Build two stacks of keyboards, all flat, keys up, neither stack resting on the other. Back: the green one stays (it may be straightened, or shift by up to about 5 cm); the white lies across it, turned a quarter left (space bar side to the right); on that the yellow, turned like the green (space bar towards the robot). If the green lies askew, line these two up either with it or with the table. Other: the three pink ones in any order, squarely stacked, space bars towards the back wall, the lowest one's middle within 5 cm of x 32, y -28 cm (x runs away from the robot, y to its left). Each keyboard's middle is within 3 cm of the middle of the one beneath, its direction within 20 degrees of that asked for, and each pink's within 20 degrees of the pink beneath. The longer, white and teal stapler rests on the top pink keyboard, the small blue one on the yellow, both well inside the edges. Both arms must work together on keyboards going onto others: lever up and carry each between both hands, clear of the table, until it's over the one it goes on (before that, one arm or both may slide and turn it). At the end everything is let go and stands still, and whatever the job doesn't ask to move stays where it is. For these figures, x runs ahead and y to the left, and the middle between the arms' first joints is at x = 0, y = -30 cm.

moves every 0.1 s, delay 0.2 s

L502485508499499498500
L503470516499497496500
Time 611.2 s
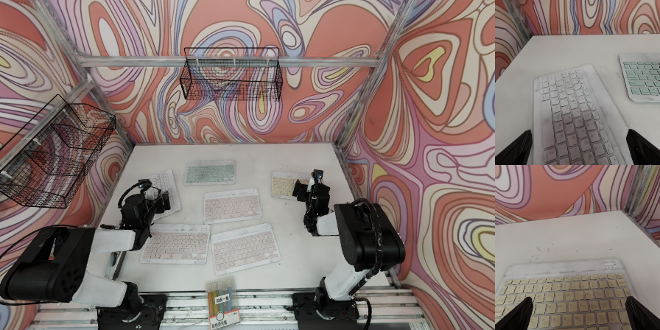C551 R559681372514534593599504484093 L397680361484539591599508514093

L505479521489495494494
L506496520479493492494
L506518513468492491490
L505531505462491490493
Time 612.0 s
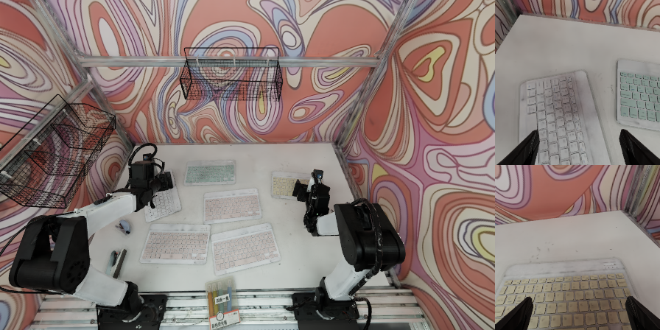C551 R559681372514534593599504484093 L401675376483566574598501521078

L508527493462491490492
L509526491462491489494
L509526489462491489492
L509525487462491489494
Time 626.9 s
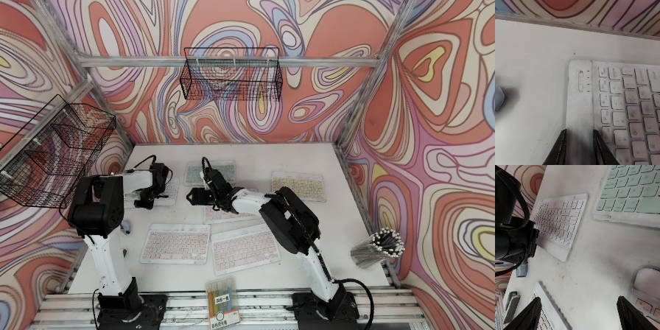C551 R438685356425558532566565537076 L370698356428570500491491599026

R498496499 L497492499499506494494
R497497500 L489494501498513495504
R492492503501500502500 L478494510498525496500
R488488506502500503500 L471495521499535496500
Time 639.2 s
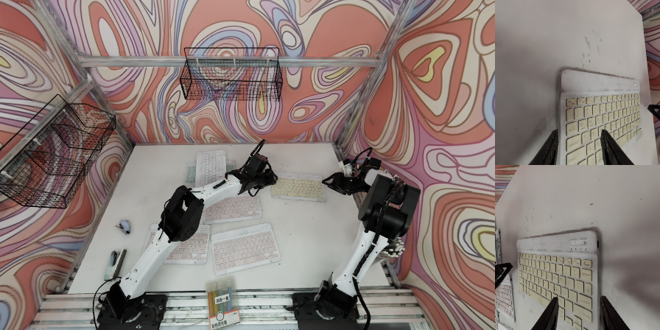C551 R582692376448570549577563491042 L524692386559565548577437491043

R501499501 L502493500
R501499501 L502493500
R501502504 L501499500501499499500
R501505508502498499500 L499505500501498499500
R500512505501498499500 L500511500
R498520502499499500500 L500516500
R496522499 L501519501
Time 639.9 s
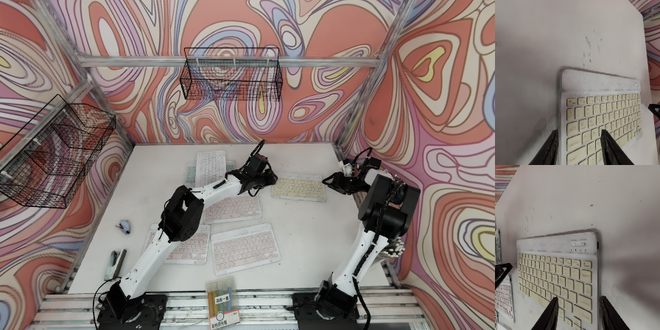C551 R582692377448570549577563492042 L524693386559565548577437491043

R496522498 L501523502
R495522498 L501529501
R495522498 L501537499
R491522498 L504540497497498502500
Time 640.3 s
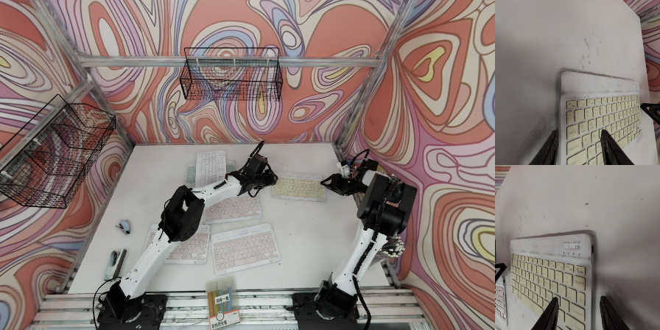C551 R582696378448570549578563493042 L525693387560562550576436489043

R488522496496501500500 L507540496496498502500
R484517495495501500500 L510528495497498502500
R482513493493501500500 L512516494497498502500
R481510491492501500500 L511512493496498503500
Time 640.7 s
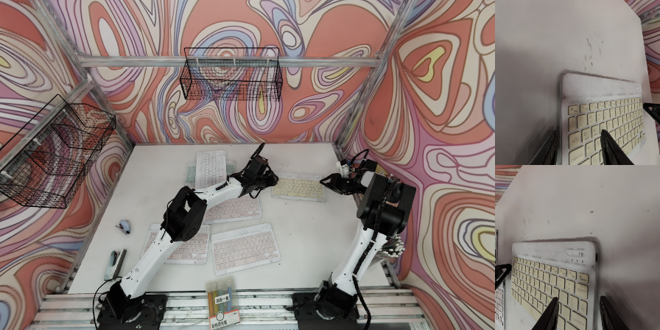C551 R581696380447567552577563497042 L526695387561561551575435489043

R480506490492501500500 L513507493497499502500
R479503489492501501500 L515503492
R478499489492500502500 L517501490
R481478495496500501500 L521475491501503495500
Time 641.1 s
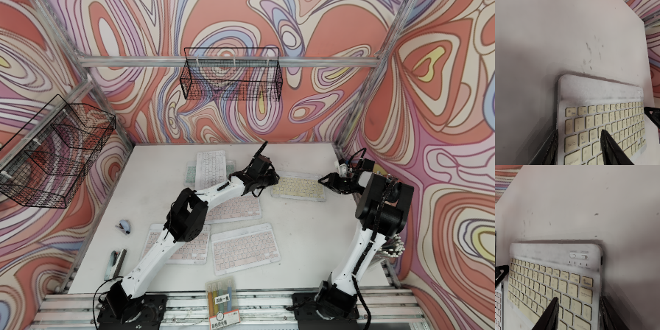C551 R580696381449568553579561496042 L526694389556564553578438492043

R485457500501499500500 L525450492504503492500
R485446500 L524445490504504491500
R486439501504498501500 L524442488503504491500
R474438503503498503500 L511451485501504493500
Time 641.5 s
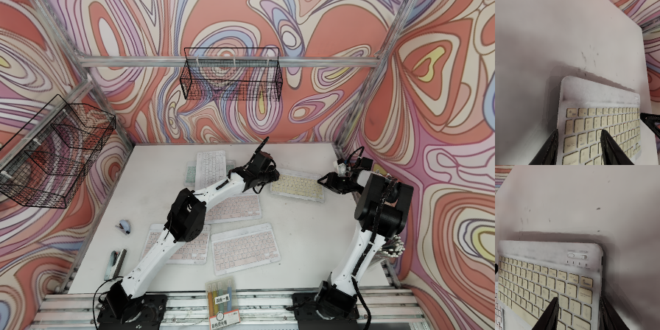C551 R579694380452572551580559492042 L526688390554564554579439493043

R463443502501497504500 L499456484499504496500
R445462502499496506500 L483465488499503496500
R432479502497495507500 L472473495500503494500
R428496504495496508500 L468481499502503493500
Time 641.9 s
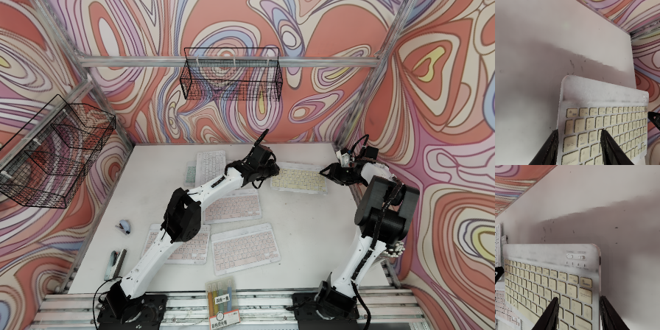C551 R576679382454571553582557495042 L523679390553565555579439495043

R432507507494497507500 L469483505504504492500
R447503514497500504500 L462488510504502494500
R456498522501502502500 L454492515504500496500
R458498525501503500500 L449494516504499497500
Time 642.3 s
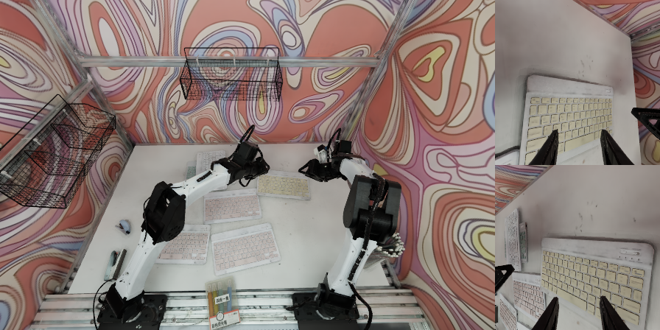C551 R552678383444570544578562499042 L512675388555564553578437496043

R457498527502503499500 L451493514504499498500
R455497527502503499500 L454493511504500498500
R456497526502504499500 L455493510504500498500
R457498525502504499500 L454494509504500498500
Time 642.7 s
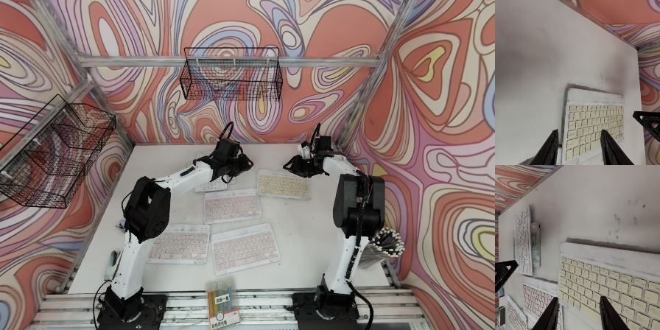C551 R535677388441569542577564502042 L494675393553564555577437499043

R457499525501504499500 L452495510503500498500
R456500525501504499500 L452496510503500499500
R456499525502504499500 L452496509503500499500
R456499524502504499500 L453497508503501499500
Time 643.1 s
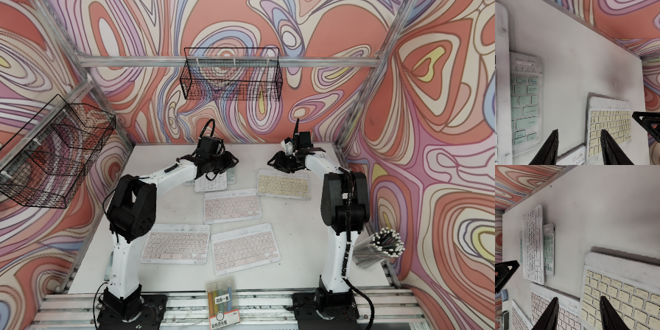C551 R518677393440569541576564504042 L477675397552563557577437501043

R456499524502503499500 L453498507503501499500
R455499525502503499500 L453501507502501499500
R456500523501503499500 L453505507501501499500
R456502520499504499500 L453508508500501500500
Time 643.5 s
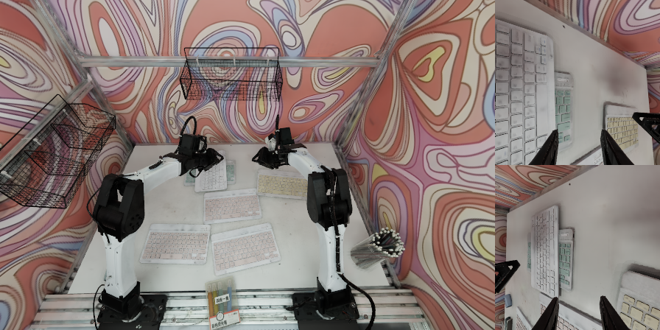C551 R501676398438568540576565507042 L460674401550563560577437503043

R456503519498505499500 L453512509499501500500
R456504519498509502500 L453511509499501500500
R457504519498513505500 L453508510499501500500
R465509517497515506500 L461517506
